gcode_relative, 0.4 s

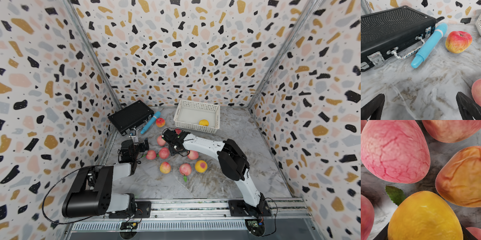R 317 62 36, 31 2 -95, 31 -95 8, 65. L 365 316 81, 91 2 -42, 5 -100 5, 94. Camera -57 65 790, 64 -2 -77, -1 -100 2

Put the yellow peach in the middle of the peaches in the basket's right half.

T1 G91 G1 X3.9 Y-7.4 Z54.9 A0.2 B-0.4 C-0.3 S46.4
